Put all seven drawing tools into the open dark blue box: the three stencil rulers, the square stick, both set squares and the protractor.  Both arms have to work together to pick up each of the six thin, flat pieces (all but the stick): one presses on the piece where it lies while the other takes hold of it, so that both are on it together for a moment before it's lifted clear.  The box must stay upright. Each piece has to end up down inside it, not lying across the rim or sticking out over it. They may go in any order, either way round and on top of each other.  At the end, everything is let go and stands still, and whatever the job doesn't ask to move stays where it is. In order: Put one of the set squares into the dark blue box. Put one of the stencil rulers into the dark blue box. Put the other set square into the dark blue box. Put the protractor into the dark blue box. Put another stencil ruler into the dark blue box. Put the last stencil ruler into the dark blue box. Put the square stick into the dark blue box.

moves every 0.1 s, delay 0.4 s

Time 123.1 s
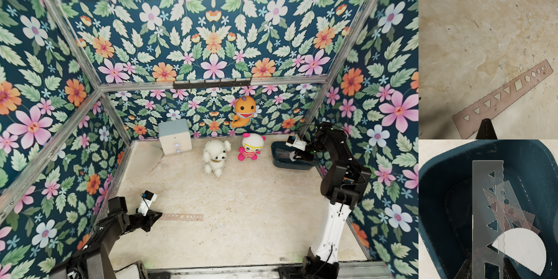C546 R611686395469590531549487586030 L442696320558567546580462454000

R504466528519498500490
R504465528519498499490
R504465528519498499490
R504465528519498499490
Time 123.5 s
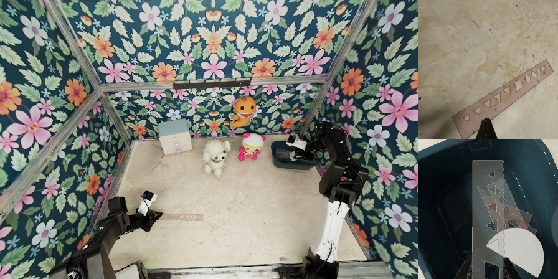C546 R613688397469590531549487586030 L442696320558567546580462454000

R504467527518498499490
R504472523516499498490
R503478519513499498490
R503482514510500497490
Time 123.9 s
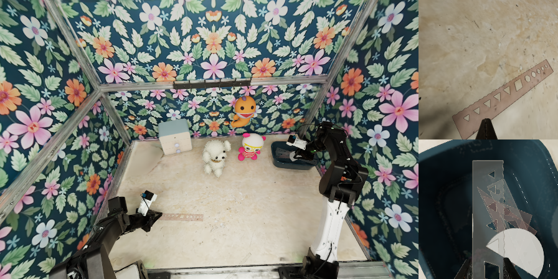C546 R613687397468590531549487586030 L442696320558567546580462454000

R503485509507500498490
R502489505505500498490
R501496501
hold
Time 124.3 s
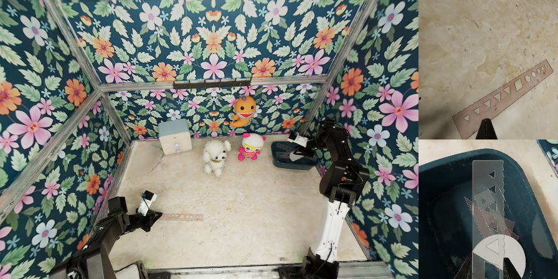C546 R613683402467586539548479585030 L442696320558567546580462454000

R500505498
R500506498
R500504498
R500504498
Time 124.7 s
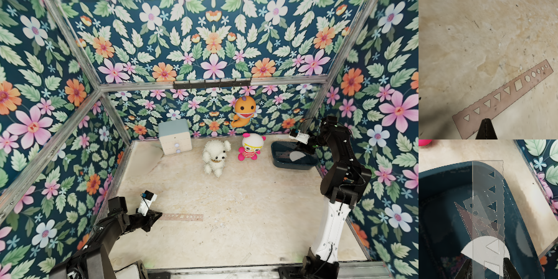C546 R613678404468583545547472584030 L442696320558567546580462454000

R500504499
R500503499
R500503499
R500503499
R500503499
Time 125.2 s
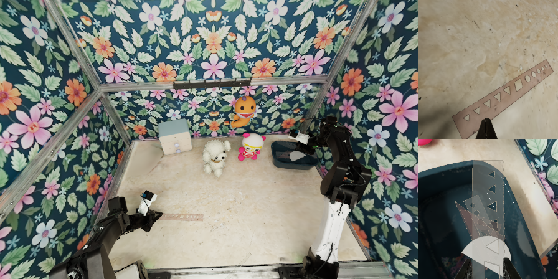C546 R613679404468583545547473584030 L442696320558567546580462454000

R500503499
R500502499
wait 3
R500515500497500500490
R500527501496499500490
R500530501496499500490
R500535502496499501490
R500537502496499501490
R500536503497499500490
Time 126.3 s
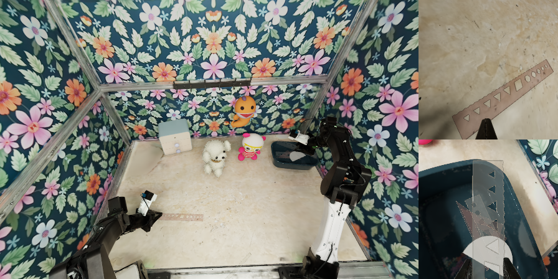C546 R613680403468584544547474584030 L442696320558567546580462454000

R500532503
R501527504
R501523505
R501522505
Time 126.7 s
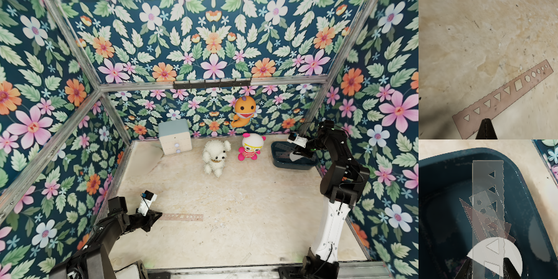C546 R613686402467585541548477585030 L442696320558567546580462454000

R500523504
R500524503
R500524503
R500522503
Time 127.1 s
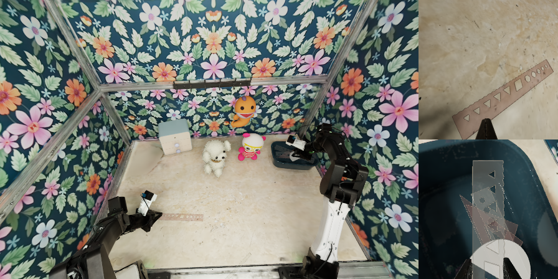C546 R613690402467585541547477585030 L442696320558567546580462454000

R499519502498499500514
R499517502498499500511
R499516502498499500510
R499516502
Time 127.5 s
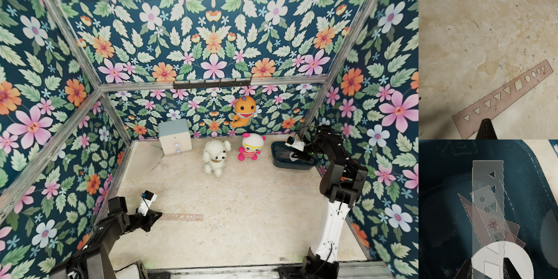C546 R613693403467585541547477585030 L442696320558567546580462454000

R499515502
R500512501
R501505502
R501499502
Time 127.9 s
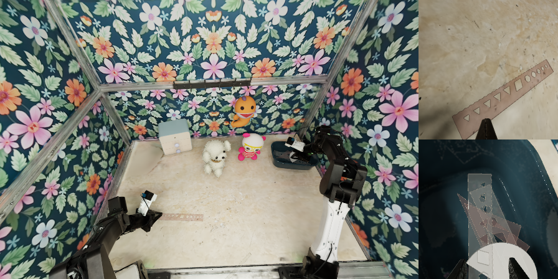C546 R613694403467585541547477585040 L442696320558567546580462454000

R500497502
R501497502
R500497501
R500497501
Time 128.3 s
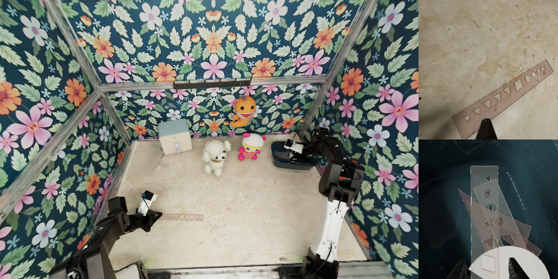C546 R613698403467586539547479586040 L442696320558567546580462454000

R500497501
R501497501
R500498500
hold
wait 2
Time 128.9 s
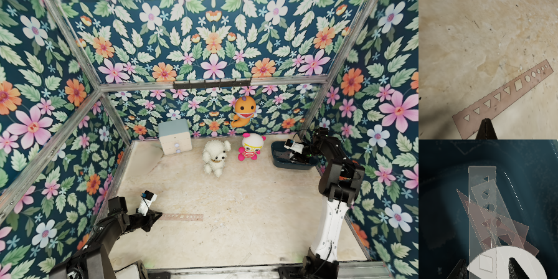C546 R613697403467586540547478586040 L442696320558567546580462454000

R499477499502500499500
R499454498505500498500
R493440494505500498500
R487428491507500498500
R476433488507499497500
R466445485505498497500
R461464482502498498500
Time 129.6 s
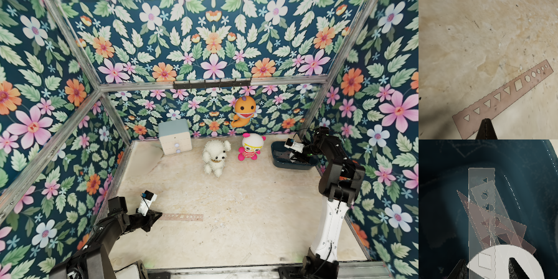C546 R613695403467586540547478586040 L442696320558567546580462454000

R460481480499499499500
R462488479498500499500
R463488479499500498500
R475486487
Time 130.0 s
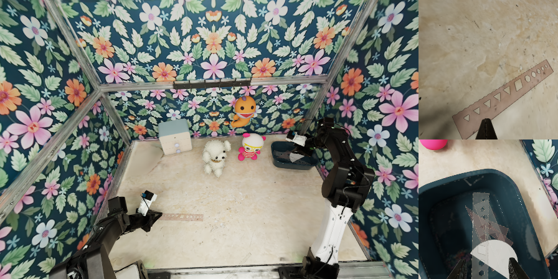C546 R607677400469584545544471585040 L442696320558567546580462454000

R475485488502501498500
R472488486502501499500
R466492481500500499500
R474491486
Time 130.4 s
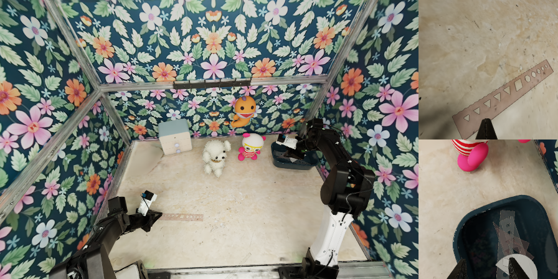C546 R594676392468586539540475588040 L442696320558567546580462454000

R472490488502500499500
R471492486501500499500
R466495481500500499500
R474492487
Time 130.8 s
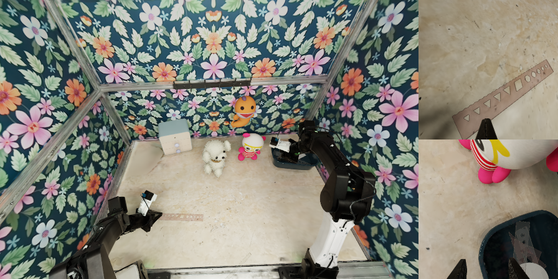C546 R584675387468587537537476590040 L442696320558567546580462454000

R473493486501500499500
R472494486501501499500
R466496481500500499500
R474494486
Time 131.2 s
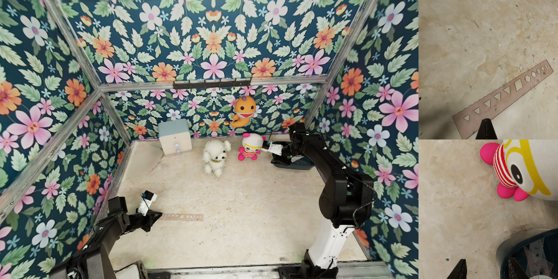C546 R574676381468589534534477591040 L442696320558567546580462454000

R473494486501501500505
R473495486501501500505
R467498482500501500500
R474495486
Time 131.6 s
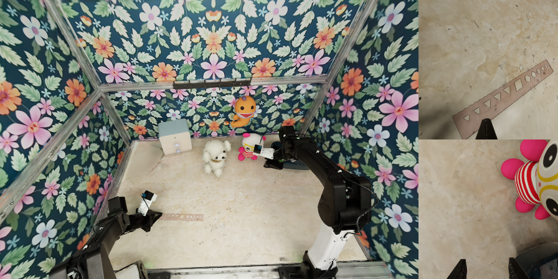C546 R564677376469590531530479593040 L442696320558567546580462454000

R473495486501501500500
R473495485501501500500
R467497482500501500500
R474496486
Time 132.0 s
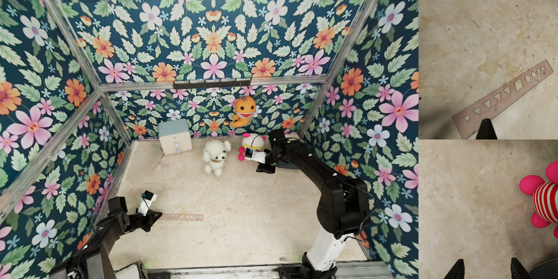C546 R554678371469591528528481594045 L442696320558567546580462454000

R474498486500501500500
R473499486500501500500
R468502483499501500500
R474501486
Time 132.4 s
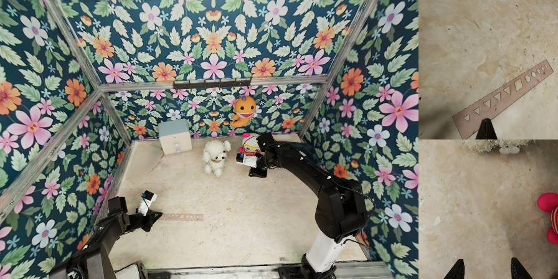C546 R544679365469592525524482595045 L442696320558567546580462454000

R474505487498501500500
R473509487497501499500
R468514486496501498500
R474512490496501499500
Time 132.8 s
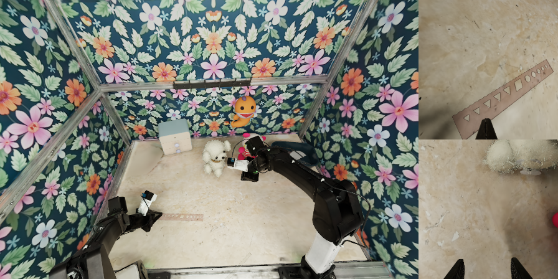C546 R534680360469592523522484596045 L442696320558567546580462454000

R474509489496501499500
R473504487497501499500
R468503482497500498500
R475504484497500498500
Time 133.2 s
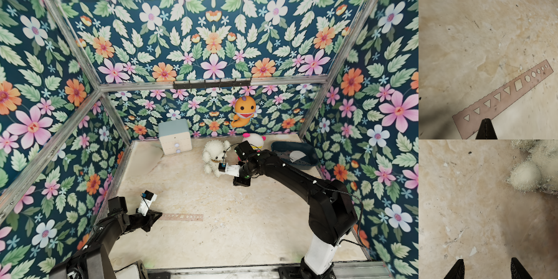C546 R525683354470594518519487597045 L442696320558567546580462454000

R474505484496500498500
R473505486497501498500
R466505485497501499500
R474504487
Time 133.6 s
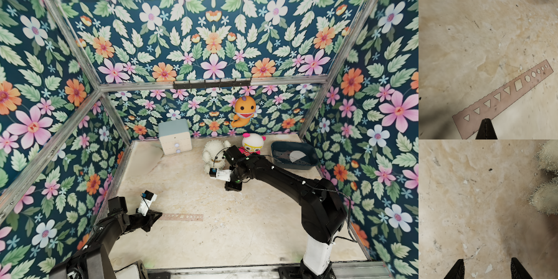C546 R516685349471594515516490598045 L442696320558567546580462454000

R473505485497501499505
R472505486497501499505
R465506485497500499500
R474505487
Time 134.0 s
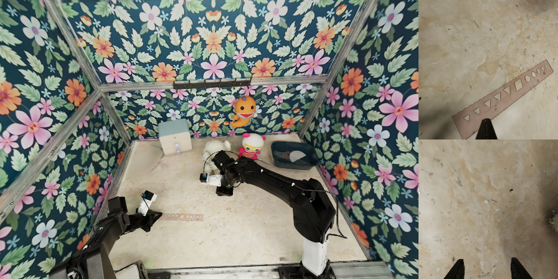C546 R506686343472595511513492599045 L442696320558567546580462454000

R474505485498500499500
R473505485497501498500
R465505484497500499500
R474506487
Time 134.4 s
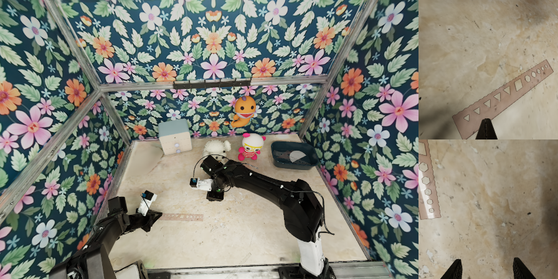C546 R496688338472596508510494599049 L442696320558567546580462454000

R475507484497500498500
R473507484497500498500
R467507484497500499500
R475507485
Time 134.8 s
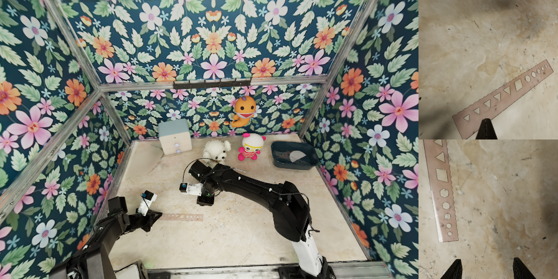C546 R486689333472596506507496600049 L442696320558567546580462454000

R481508485497500498500
R485507489498501498500
R484507492498501499500
R486507492
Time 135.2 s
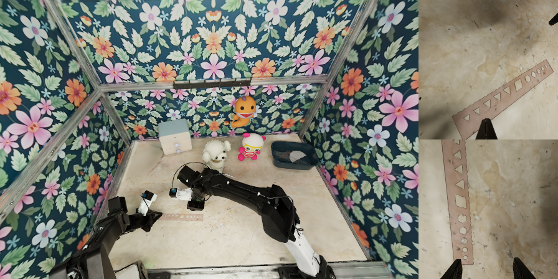C546 R476691328472596503505498600049 L442696320558567546580462454000

R488507492
R491506493498500499500
R491505494
R492505495
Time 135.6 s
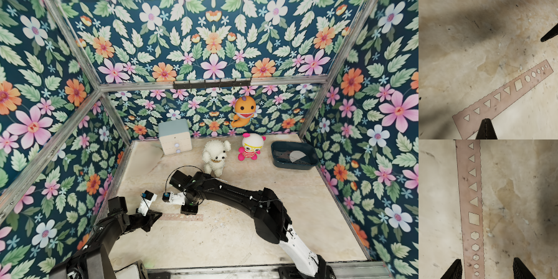C546 R470692325472596502504499600049 L442696320558567546580462454000

R491506494
R491506493
R494505494
R497504496
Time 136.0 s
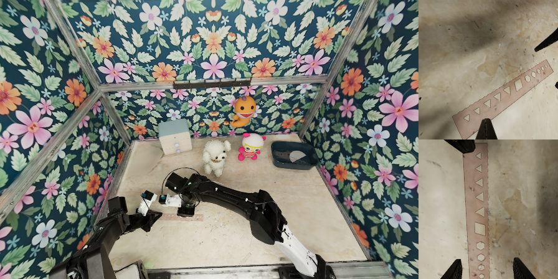C546 R467693323472596501503500600049 L442696320558567546580462454000

R499503498
R499503499
R499503499
R500503499
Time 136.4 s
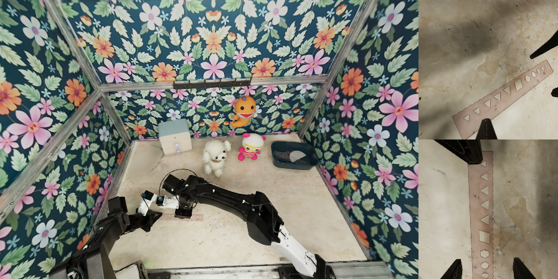C546 R465694322473596500502500600049 L442696320558567546580462454000

R500502499
hold
hold
hold
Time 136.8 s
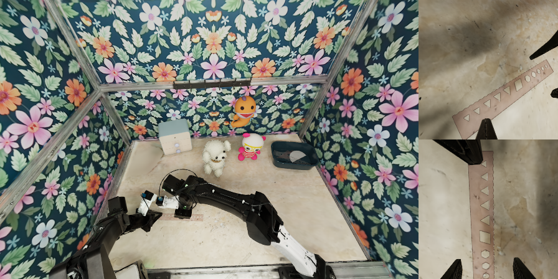C546 R465694322473596500503501600049 L442696320558567546580462454000

hold
R500505498 L498505501500499500500
R501511497500499500500 L495509503
R502516496 L495514503500498500500
R503519496 L497516502
R500512498 L499515501
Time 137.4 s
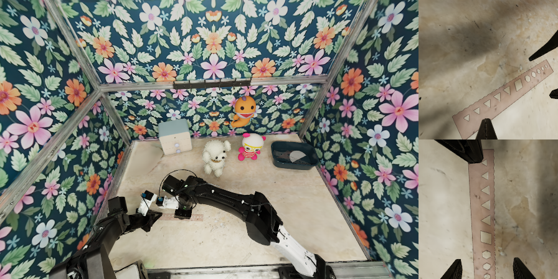C546 R465695321473596500504501600049 L442696320558567546580462454000

R498505501501499503500 L500514500
R497503502502499503500 L500512499
R498506501 L500511498
R500505500 L501510498
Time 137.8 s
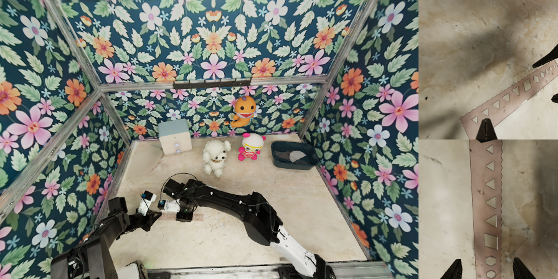C546 R466700320476597499503502600049 L441700321557567547581462455000

R500506500 L501510497
R500507500 L501510497
R500505500 L501509496
R500505500 L503507496
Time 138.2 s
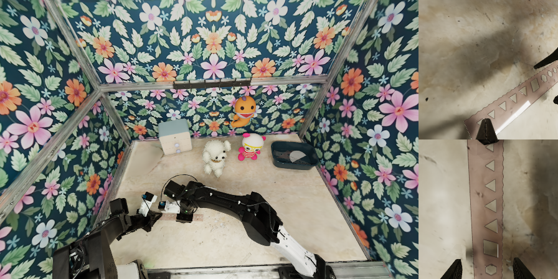C546 R466703320475597499503502600049 L441702322557567547581463455000

R502506499 L504506495
R502505499 L504506495
R502504499 L503506495
R504504499 L502506495
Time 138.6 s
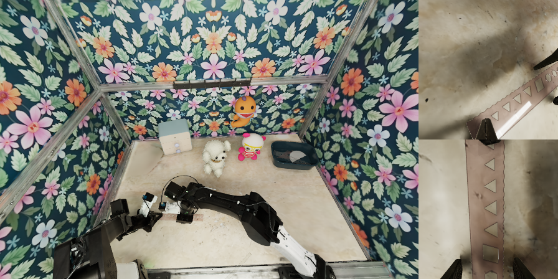C546 R465705320474597500503501600049 L441704322557567548581463455000

R504504498 L502506495
R505504498 L502506494
R505504498 L502506494
R505504498 L502506494
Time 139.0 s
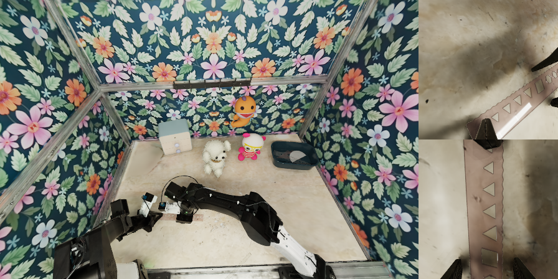C546 R465705320473596500503501600049 L441704322557566549581463455000

R504503498 L502506494
R505504498499499498460 L501506494
R505503498499499498460 L501506494
R505503498499499498470 L501506494497500501500
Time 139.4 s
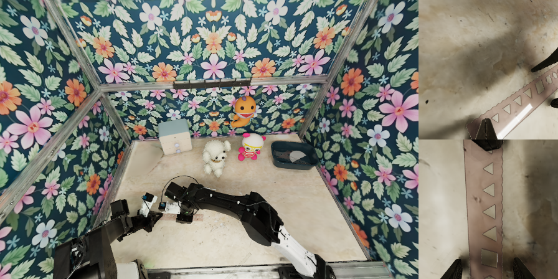C546 R465705321472596501503500600049 L441704323557565550581463455000

R505503498499499498471 L501506494497500501500
R505503498499499498471 L501506494497500501500
R505503498 L501505494497500500500
R505503498 L501505494497500500500
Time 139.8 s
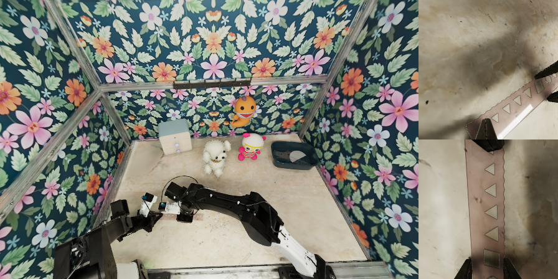C546 R465705320472596500503500600030 L441704323557565550581463455000

R504503498 L501505494497500500500
R504503499 L501505494497500500500
R504503499 L501505494497500500500
R504503499 L501505494497500500500
R504503499 L501505494497500500500
R504503499 L501505494497500500500
R504503499 L501505494497500500500
R504502499 L499491494498500501500
R504501499 L496476494499500502500
R504501499 L495475496
R507486499500500500490 L493475500
R510472498 L491481499502500500500
R513458498501501501490 L491483497
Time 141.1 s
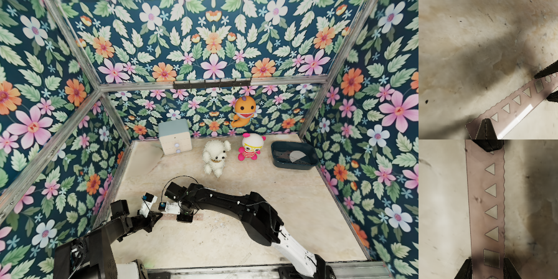C546 R465705320472596500503500600030 L441703322557566549581463455000

R510456500502501503490 L493483499503501501500
R517446504505502506490 L493470495503502501540
R524439508507503509490 L492458488503502500540
R532443509507504508490 L494461487502501499540
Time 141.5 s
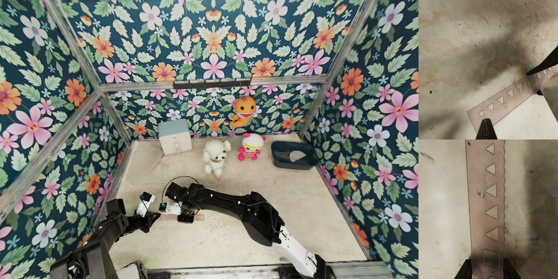C546 R467705319474597499502501600030 L439699320556567548582463457000

R533449513508505509490 L501471487500502497540
R533458514508505508490 L508482486498503495540
R520470512507504506490 L506486491498502495526
R519472511507503506490 L503485498502501497510
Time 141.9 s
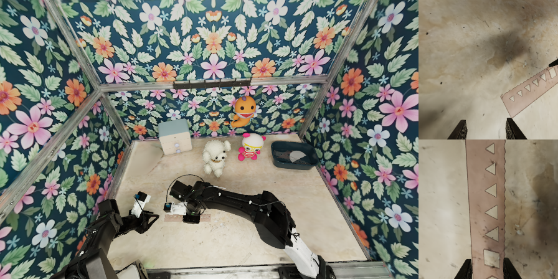C546 R475695317476597499502502600030 L436692318553568550584466457043

R523472510507503506490 L501485503504501498500
R535471508507504505490 L500486504504501499500
R524469511507504506490 L499487505505501499500
R522469510507503506490 L499487505505500499500
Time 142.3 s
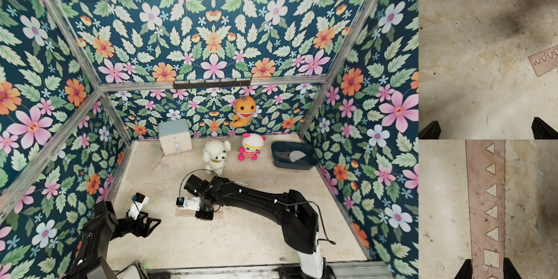C546 R487688318474597503507499600030 L437689314556569546582462458090

R526474507506503504490 L499489505504500499500
R536478504505503501490 L501492503503500498500
R529477506505503502490 L501496502
R529475507506503503490
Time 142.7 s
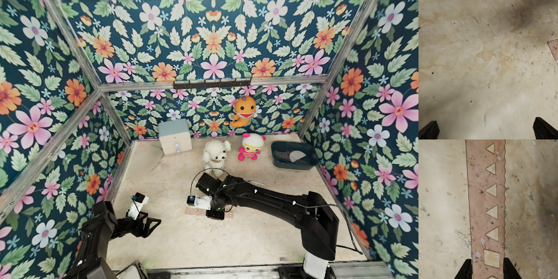C546 R498684318475597505510497599030 L437688313556569546582462457091

R532476506506503503490
R540477506506504502490
R530478507506503502490
R529479509506503502490
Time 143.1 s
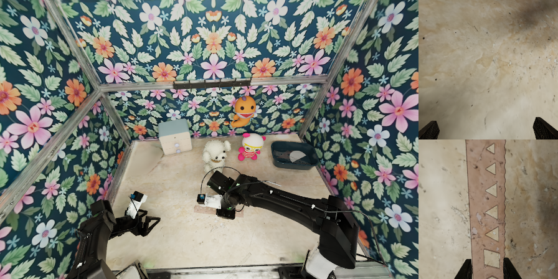C546 R509681318476597507512496599030 L437685314557567548582463456091

R532481511506503502490
R540482513505504501490
R531481511505502502490
R529481512506501502490
